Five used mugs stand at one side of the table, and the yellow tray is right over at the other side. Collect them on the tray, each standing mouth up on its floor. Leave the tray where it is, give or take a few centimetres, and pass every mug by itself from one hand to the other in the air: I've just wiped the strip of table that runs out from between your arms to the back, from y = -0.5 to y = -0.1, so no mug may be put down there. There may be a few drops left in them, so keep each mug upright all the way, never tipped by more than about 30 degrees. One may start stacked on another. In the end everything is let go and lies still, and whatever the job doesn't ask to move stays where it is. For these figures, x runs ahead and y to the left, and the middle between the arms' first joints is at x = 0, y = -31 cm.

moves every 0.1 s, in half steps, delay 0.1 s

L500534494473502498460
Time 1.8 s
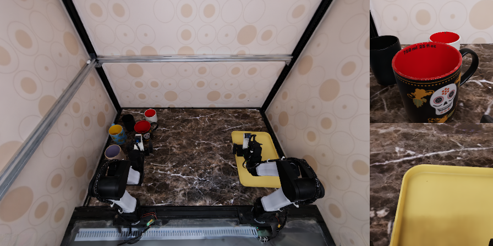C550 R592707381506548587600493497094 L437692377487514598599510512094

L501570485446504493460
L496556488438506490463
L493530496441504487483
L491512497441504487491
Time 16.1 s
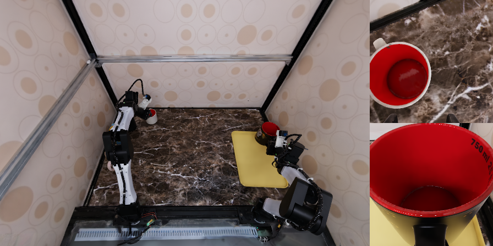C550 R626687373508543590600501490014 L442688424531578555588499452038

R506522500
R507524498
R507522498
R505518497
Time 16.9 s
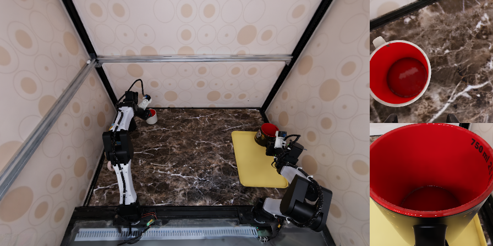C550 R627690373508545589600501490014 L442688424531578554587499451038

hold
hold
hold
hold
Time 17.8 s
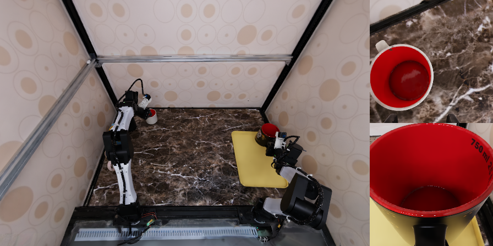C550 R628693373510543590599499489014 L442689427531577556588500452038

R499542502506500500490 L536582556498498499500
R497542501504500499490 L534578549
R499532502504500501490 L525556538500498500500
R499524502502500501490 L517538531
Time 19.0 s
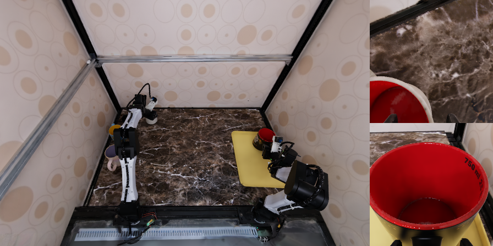C550 R628699374511537592599496489049 L448703437531577555587499452016

R467560447467494523500 L501508496496500501484
R457560418461492527500 L498512487492500499491
R450538391462488525500 L499492485494500500491
R439534372462484525500 L499470485494500500491
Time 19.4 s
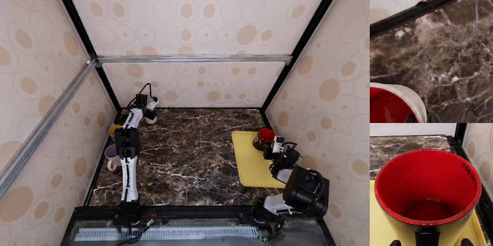C550 R628694369510536593599497491049 L449703437531577556587500452010

R435538386467476523500 L501452477497504501491
R430546405469466523500 L506434477506508500491
R421570426466456527500 L526422447513526500491
R414576436466448527500 L547410408515542501491
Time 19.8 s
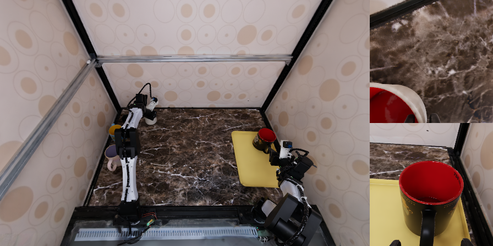C550 R626686357504535594600492499049 L449703434531579552587498451010

R395558442470436526500 L571406368513558500491
R382534442477428526500 L590404355514570496491
R370522448477424526500 L600400356519576494491
R363522450476426528500 L602400357520578492491
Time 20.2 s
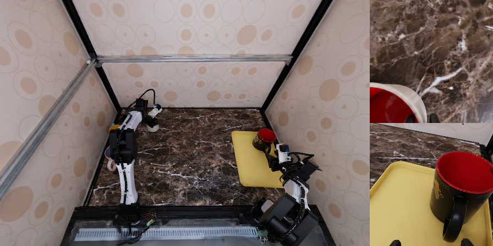C550 R617686354479539590595487528049 L458701412542582538572495430010

R353522455473428529500 L597408353520576490491
R346518457472428529500 L595416348516576489491
R342512460470428528500 L591424345515574488491
R344506461468428527500 L592428343511574487491
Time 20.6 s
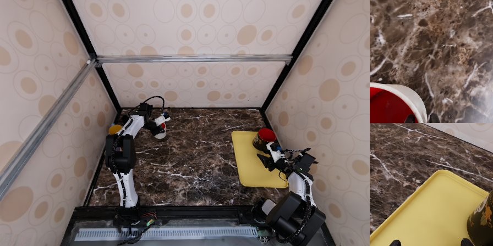C550 R601683354451541576579484559049 L472695390553582523544496411010

R343504459467428525500 L591430340509572486491
R344504457465428524500 L591432339507572485491
R346502449463430522500 L588434337507570485491
R351502447460430518500 L586438335503568484491
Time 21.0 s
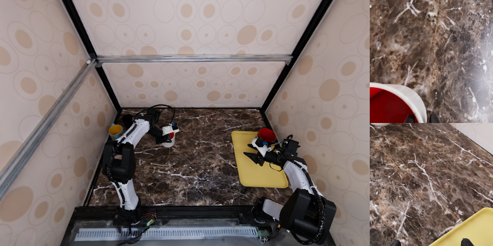C550 R579680356426542552550483585049 L485690369558582504512497401010

R356500440457428515500 L586440337501566484491
R361500437456428513500 L584444336499566483491
R368498433453428510500 L575448350499558483491
R374496429452428505500 L567450362497552484491
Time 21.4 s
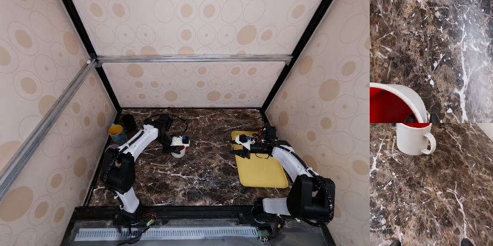C550 R556677357412544519513483598049 L499686348556581486479498402010

R387496433453434503500 L548454392497540484491
R400496433452440499500 L537458415497530484491
R428500438453456497500 L519462443497518484491
R449502445453470497500 L508462458497510484491
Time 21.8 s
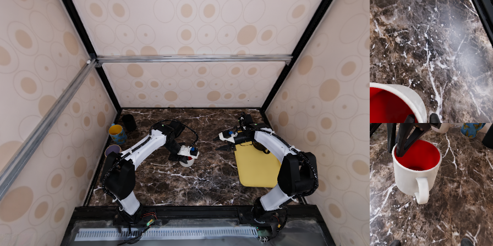C550 R537674358411545491480480596049 L506685337554581478463499407010

R479508442453484497500 L501464466495506484491
R495512439451492494500 L501464466494506485491
R504512438449494494500 L501466466494506485491
R504512438449496494500 L500466468494506485491
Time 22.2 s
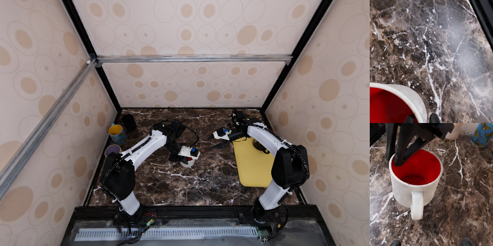C550 R534673359412545487475480595049 L506684337554581478463499407010

R504512438449496494500 L501470471494504485491
R504514438449496494500 L504478480496504488491
R505514441451496494500 L504490487496502492491
R507510447458498494500 L504498495
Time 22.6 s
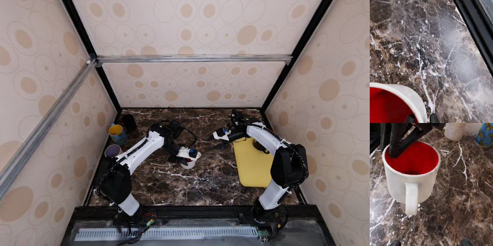C550 R533674357412544483474485595049 L506680333558578475461500408010

R509504454464500494500
R509500459470500494500
R508502463473500493500
R509502467477500494500
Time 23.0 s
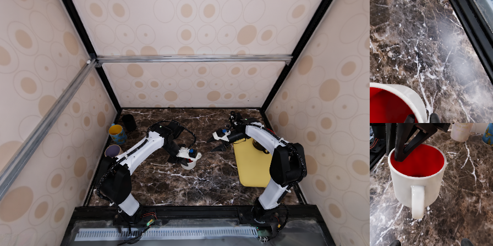C550 R534675354412543479473493596049 L506680332558577474461499408010

R507502473481500494500
R507502479487500496500
R504502487491500497500
R503502491494500498500
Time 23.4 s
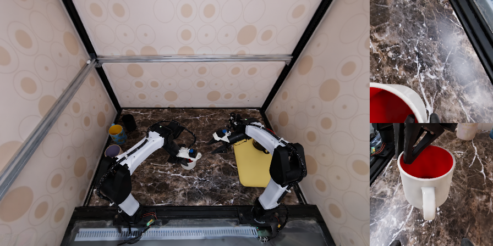C550 R534675352413543476473500596049 L506680332558577474461499408010

R502500494
R503500499
hold
hold
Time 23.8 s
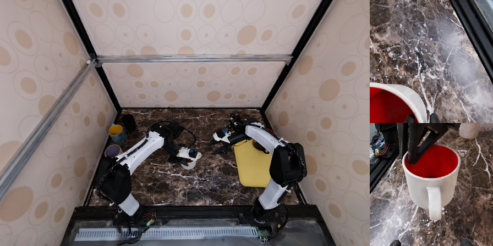C550 R534675351413543475473502596049 L506680333559577475461500408010

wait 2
R492508510506494494500
R486518516509488486500
R463528522511490487500
R446538522510494489500
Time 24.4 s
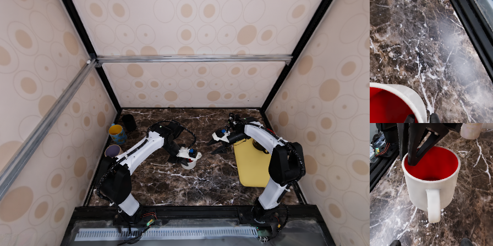C550 R532675352415544473469500595049 L506680333559577475461500408010

R440544510507500492500
R441546506504504493500
R448550499503506492500
R449540500504506495500
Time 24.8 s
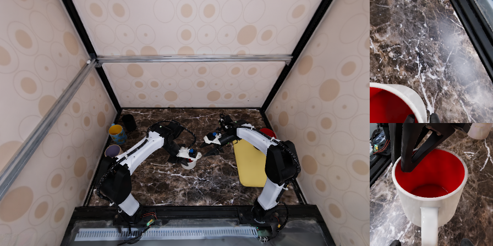C550 R523681349416546469466501594049 L506680333559577475461500408010

R460530499506504496500
R469520498508502496500
R484512503508502494500
R494508504508502494500
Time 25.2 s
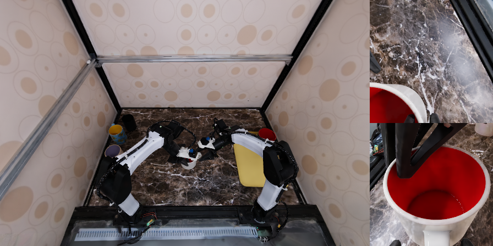C550 R517685345417546467465504594049 L506680333559577475461500408010

R499504508508504494500
R499504510508504496500
R499502510508504496500
R499500510509502497500
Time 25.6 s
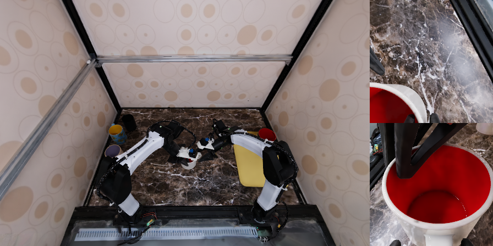C550 R517686345417546467465504594049 L506680333559577475461500408010

R499500510509502497460
R499500508508502496460
R498498506505502497469
R500498500503500499486
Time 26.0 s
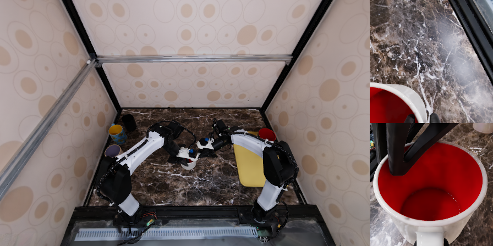C550 R517686347418548470466501594015 L506680332559577474460500408010

R500498500501500498486
R500500500501500498486
L501502503499500502529
L501500503499500502529
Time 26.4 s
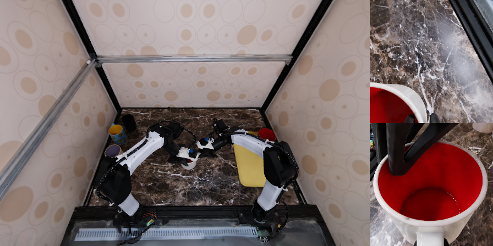C550 R518686347418549470467501594015 L506680333559577475460500408016

L497502497497500503522
R496488499497498508490 L491504489492500506500
R496486499497498509490 L488480485489500507500
R496484499497498509490 L482456484487498508500
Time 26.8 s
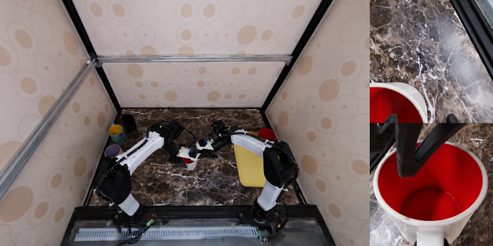C550 R518688347420553471467502594015 L506679332559577475460500408038

R492484506499502510490 L465434505492484506500
R489484513501504511490 L445432526494470504500
R491480528503518511490 L413460545496452505500
R494478542504532512490 L397484556498440506500
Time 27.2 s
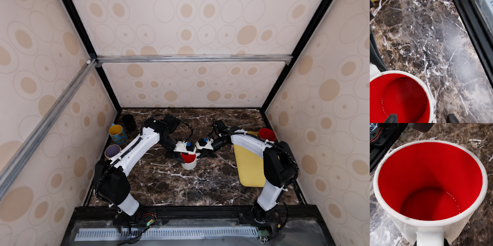C550 R517687348419552473469502595015 L500669338562576484473502404038

R511474548504552512490 L384506557497434508500
R525468557506568513490 L381524555493432508500
R540470564510580509490 L382530558492432510500
R544474569510584508490 L381530560493432508500
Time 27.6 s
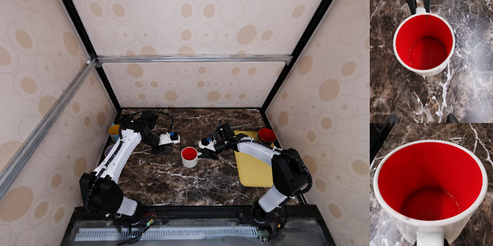C550 R522687348413549492495506600015 L481667348564576508509502400038

R547478575513586506490 L379530561493430508500
R550480578513588504490 L376528562493430508500
R556478580516590503490 L376528562493428508500
R560474581520592504490 L374528564493428508500
